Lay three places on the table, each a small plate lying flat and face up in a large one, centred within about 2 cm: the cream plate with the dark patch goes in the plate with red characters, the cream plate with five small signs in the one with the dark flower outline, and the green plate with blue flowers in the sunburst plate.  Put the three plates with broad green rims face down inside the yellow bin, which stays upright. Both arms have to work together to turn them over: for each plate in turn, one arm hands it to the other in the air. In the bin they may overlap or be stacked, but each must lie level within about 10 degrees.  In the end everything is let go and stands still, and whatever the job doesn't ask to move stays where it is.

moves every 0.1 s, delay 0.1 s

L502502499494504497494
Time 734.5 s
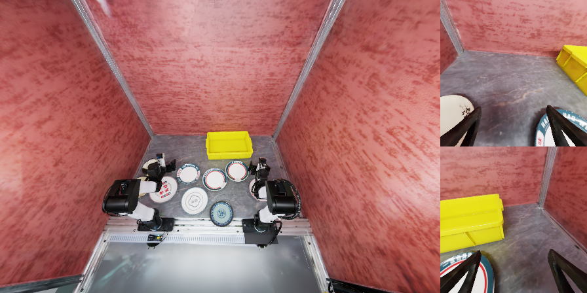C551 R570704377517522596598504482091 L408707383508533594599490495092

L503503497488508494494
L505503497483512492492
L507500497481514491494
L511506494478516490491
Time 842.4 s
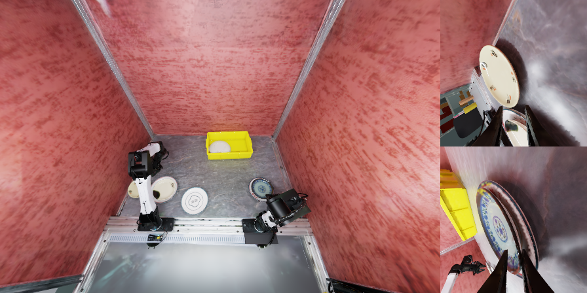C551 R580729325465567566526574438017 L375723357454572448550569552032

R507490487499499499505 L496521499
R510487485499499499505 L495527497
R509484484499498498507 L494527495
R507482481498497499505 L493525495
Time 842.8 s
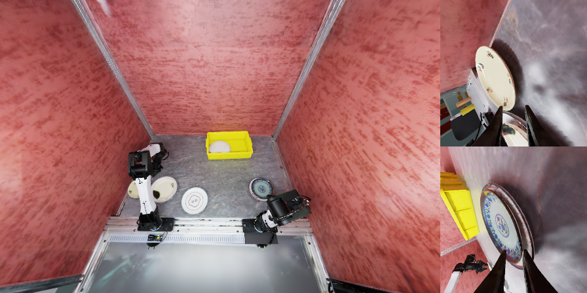C551 R583725322467566568524575439023 L375726357454574450550568554032

R505475479497496499509 L491523492
R504469477497496500507 L489521490
R500476482497496500500 L487519487498501501495
R494486488497495501500 L486516486498501501495
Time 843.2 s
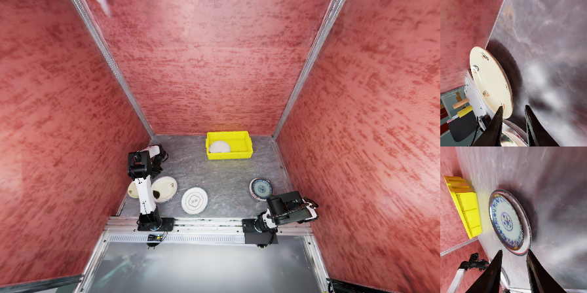C551 R587718318468566568525575439031 L374729355455574450550568554031

R491495492496495502500 L486512487499501501494
R494498493496497501500 L486509489
R498498494497497500500 L489508493
R499499495497497499500 L493508496
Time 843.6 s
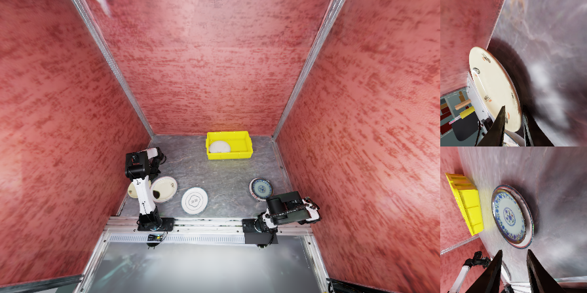C551 R585716316465566567524575439031 L370731350455572448550569552025

R500499496498498499500 L496508499
R501500497 L497508499
R501500498 L497508499
L497508499501500502475
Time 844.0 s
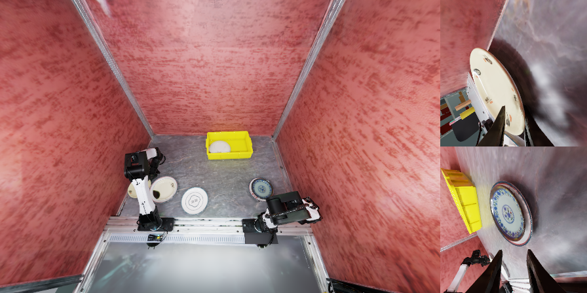C551 R585716315464567565526574438031 L369731350454572448550569552025

L497508499501500501475
L498505499500500501492
L501507501501499499495
L502507502502498498495
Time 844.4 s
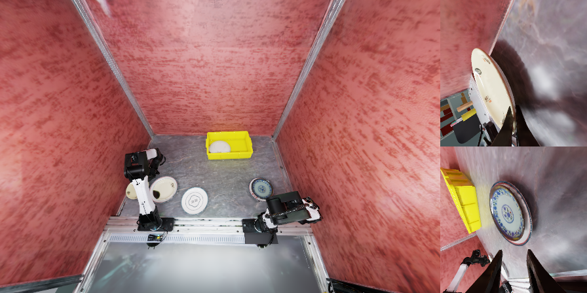C551 R585716315464567565527574438031 L368731350451571449549571551006

L502507502502498498495
L503503503502498498495
L504500505502498498495
L509487500
L514474495
L518464491
L522454485501499498496
L523449478
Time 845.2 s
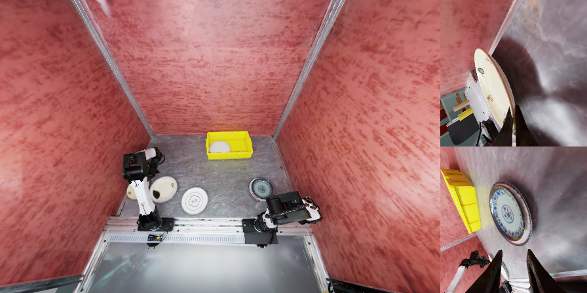C551 R585716315464567565527574438031 L371726350455576453550565557005

L521450474494502501496
L525456470492508502496
L530462467491514503496
L537469465491520503496
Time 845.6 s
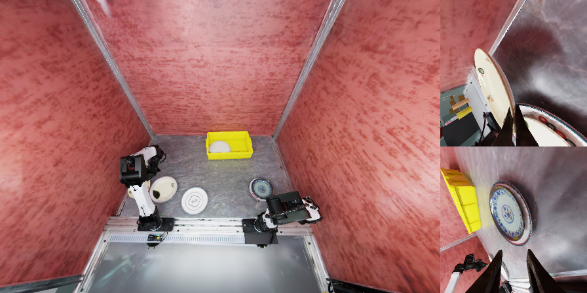C551 R585716315464567565527574438031 L379717346453577457554564555005

L539474468492523504496
L525479476493517504496
L523482478494518504496
L524483477495520505496
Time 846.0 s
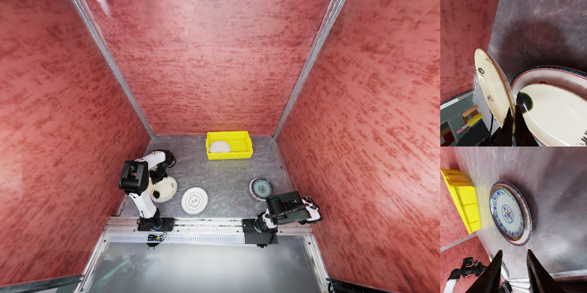C551 R585716315464567565527574438031 L391715340445576466564565541005

L519484479495517505496
L523483482497519505496
L524484482498520505496
L517485481497516505496
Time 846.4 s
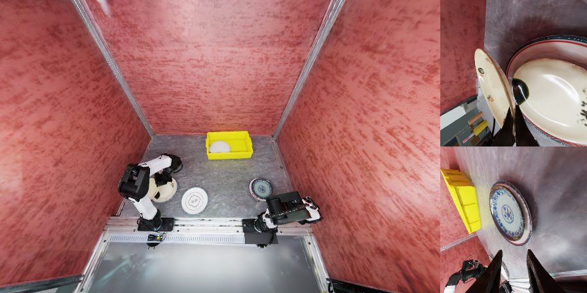C551 R585716315464567565527574438031 L399714336439576475570565529005

L522484481498518505496
L523484480498519505496
L517485481498516506496
L520484480498517506496
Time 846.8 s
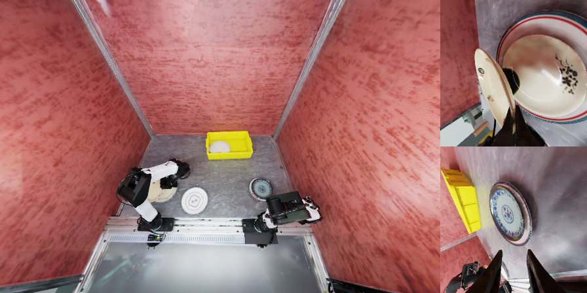C551 R585716315465567565527574438031 L410714332436576490575565513005

L521484479498517506496
L515484481497515507496
L517483479497517507496
L517482477498518508496
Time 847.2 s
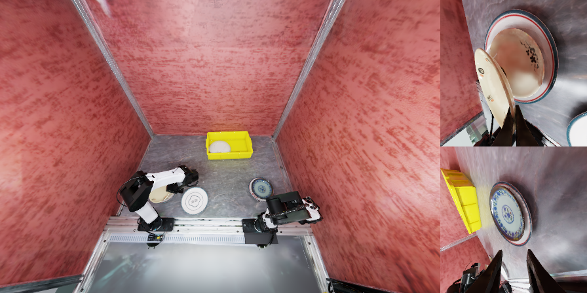C551 R585716315465567565527574438031 L421714328436577503577564499005

L511482480498515508496
L514482479499516508496
L515481480499517508496
L511481483499515509496
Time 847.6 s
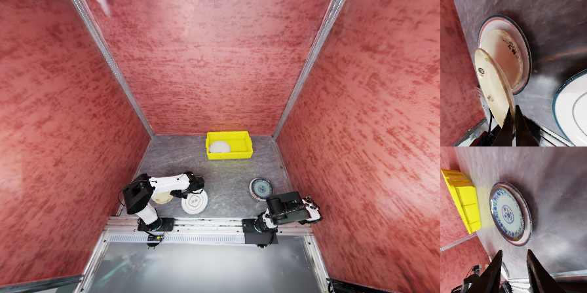C551 R585716315465567565526574438031 L430714322438577516575564484005

L516481484500517508496
L519481485501518508496
L514482488500516509496
L518483487501518509496
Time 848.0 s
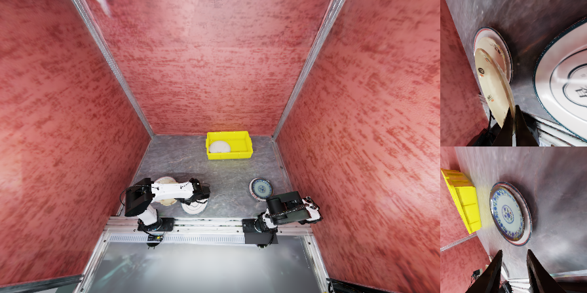C551 R585716315465567565526574438031 L440713317444578528571563469005

L519483487501519510496
L514483489501516510496
L518483489502519510496
L519482490503521510496
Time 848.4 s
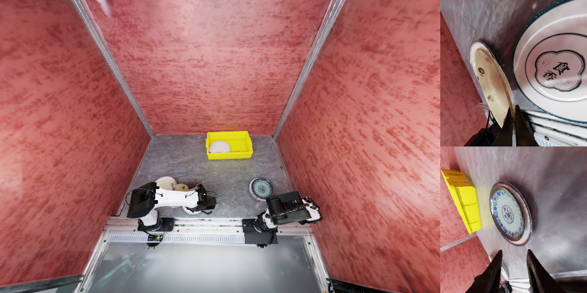C551 R585716315465567565526574438031 L448713313449578536566562459005

L514482493503518510496
L516482493504520510496
L514482496505519510496
L515482497505519510496
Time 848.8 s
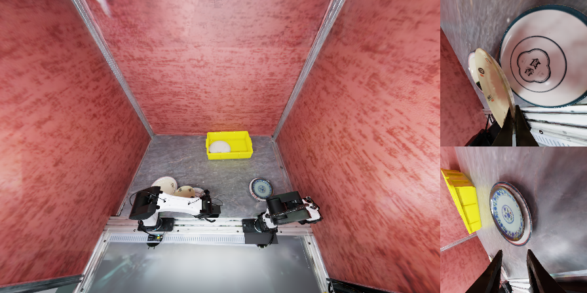C551 R585716315465567565526574438031 L457713308455578543559562448005

L509482499505516509496
L506483502506514509496
L505484503506513509496
L506485502506513508496
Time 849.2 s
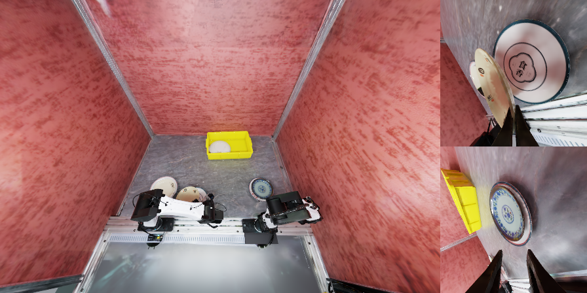C551 R585716315465567565526574438031 L461712306460578548552562442005

L506485502506512508496
L505485503507511507496
L506486503507511507496
L506486503507511506496
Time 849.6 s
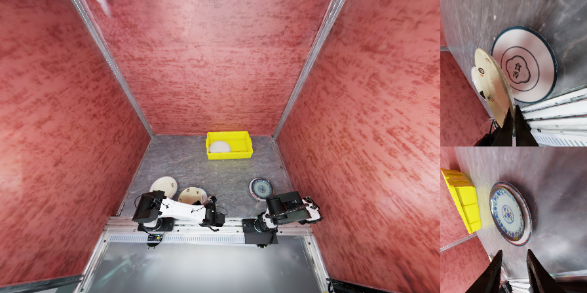C551 R585716315465567565526574438031 L464712304462578551547563438005

L506486503506510506496
L503486505506509506496
L501486506507507506496
L499486506507506506496
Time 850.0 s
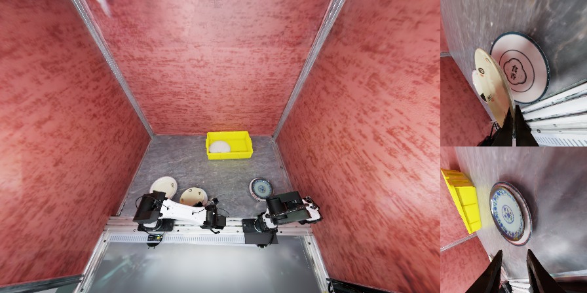C551 R585716315465567565526574438031 L466712304465578552544563436005

L498486506507506506496
L498485506507506506496
L498485506507505506496
L497486505506504506496
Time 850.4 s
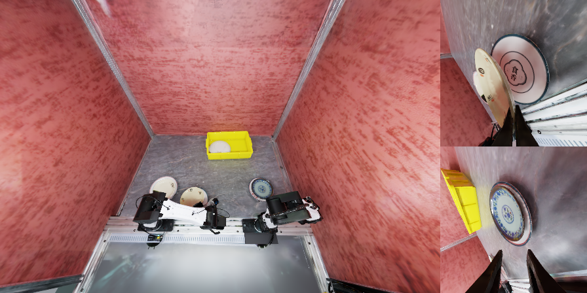C551 R585716315465567565526574438031 L467711304466576555543564437005

L494489505504503506496
L492492504503502505496
L494495502501501504496
L496498501
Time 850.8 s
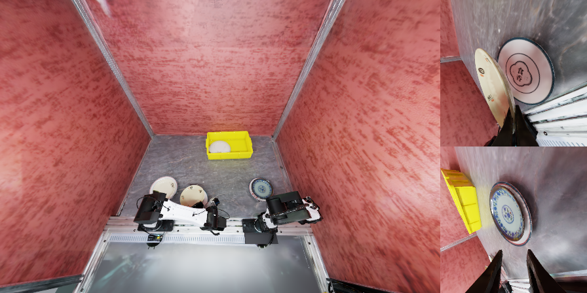C551 R585716315465567565526574438031 L466709305464573559538569438005

L498500500
hold
hold
hold
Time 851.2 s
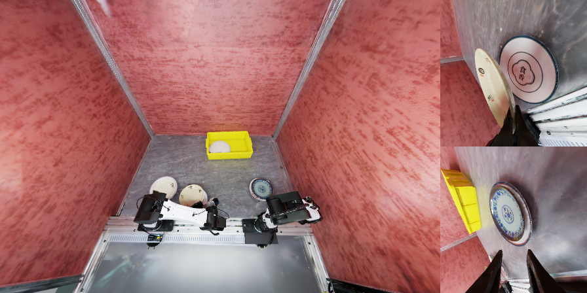C551 R585716315465567565526574438031 L466709305463572559537569438005

L502513499
L504526499499501500496
L505537499499502500496
L505543500499502501496
L506531500
L507528499499501497496
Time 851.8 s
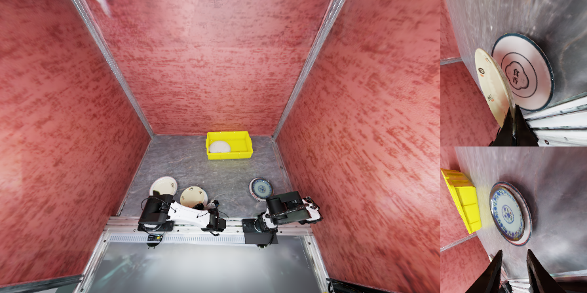C551 R585716315465567565526574438031 L466718305461571559533570437005

L506525500499501496496
L503523500
L502523500
L502520500
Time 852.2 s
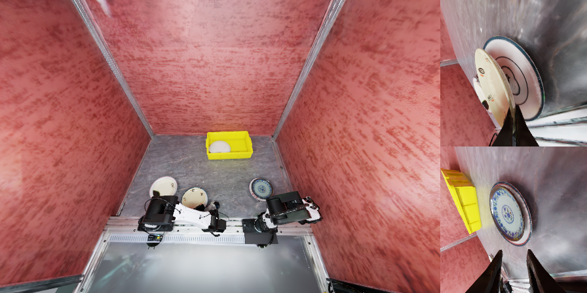C551 R585716315465567565526574438031 L467724305463572559534569436005

L502519500
L501516500
L501514501500500499514
L499514502
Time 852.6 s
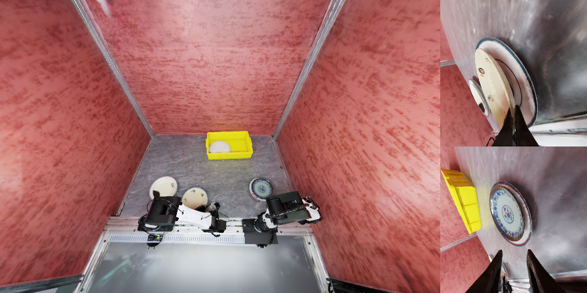C551 R585716315465567565526574438031 L467727305464572559534569436007

L499509502500500499510
L499505501
L500503500
L500503500
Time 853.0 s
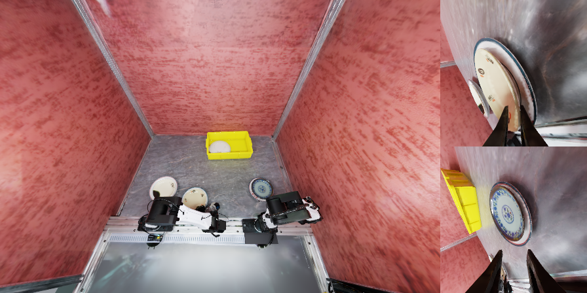C551 R585716315465567565526574438031 L467728306464572560533569436017

L500503500
L500504499
L500504499
L500504499
L501503499
L501502499
L501501499
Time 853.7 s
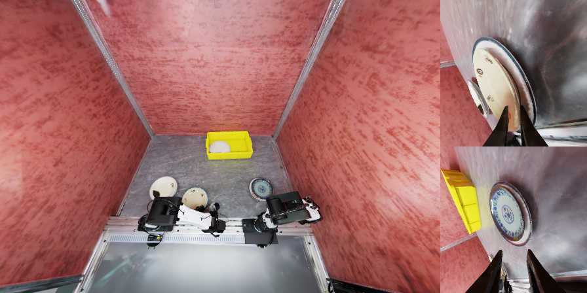C551 R585716315465567565526574438031 L467728306465572560534569436017

hold
L503496496
L505491492
L507487488500499500506
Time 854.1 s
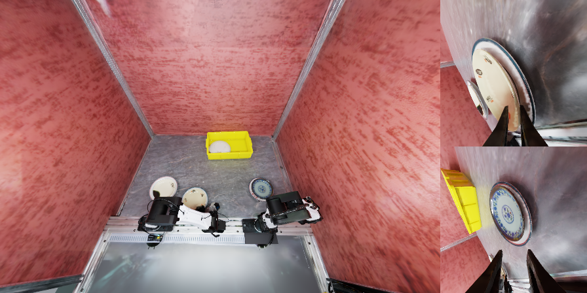C551 R585716315465567565526574438031 L467728305465572560534569436017

L508484486499498500506
L507480484499498501507
L504479484499497502500
L503472482499497502508
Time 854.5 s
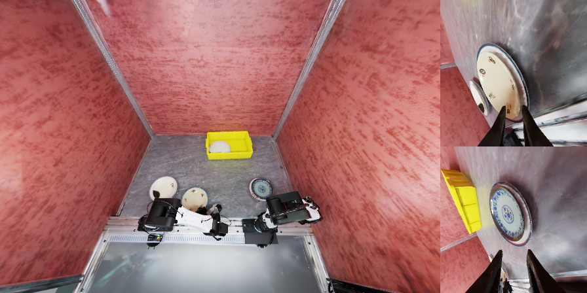C551 R585716315465567565526574438031 L471723302467573560535569436026

L503466481499497503506
L500473486499497503500
L496483491499497503500
L492492495499497504500
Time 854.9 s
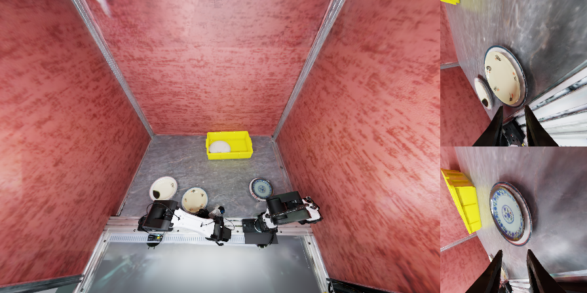C551 R585716315465567565526574438031 L474716298468573561535569436031

L493495496498497503500
L495496496498497502500
L497496496498498501500
L498497497
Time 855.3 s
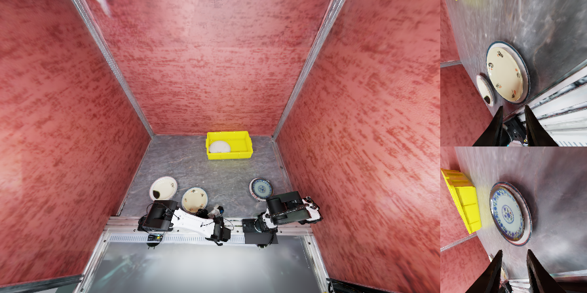C551 R585716315465567565526574438031 L472715298464572560534570437031

L500498497
L501498498
L501498499
hold
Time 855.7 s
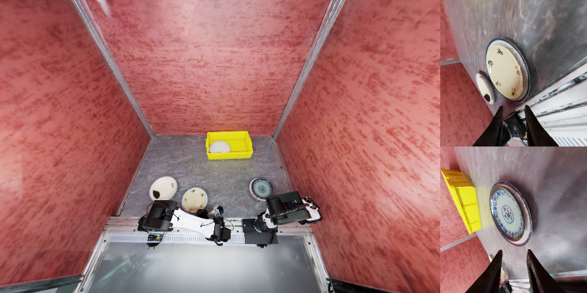C551 R585716315465567565526574438031 L472715297464572559534569436031

hold
hold
hold
hold
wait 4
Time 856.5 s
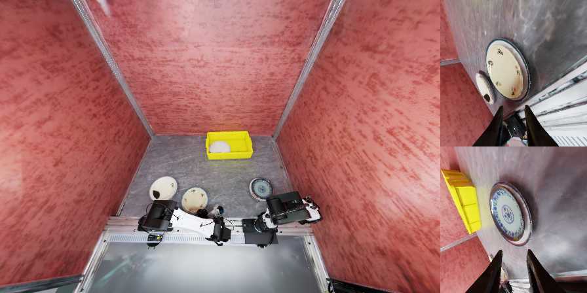C551 R585716315465567565526574438031 L472714297464573559535569436031

hold
hold
hold
hold
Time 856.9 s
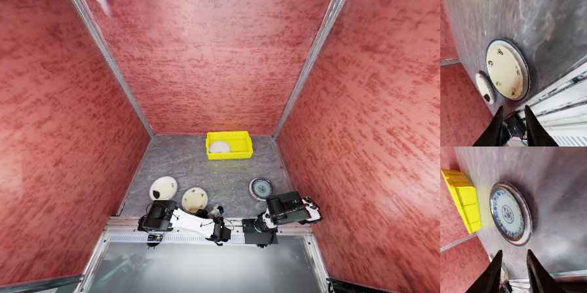C551 R585716315465567565526574438031 L472714297464573559535569436031

done
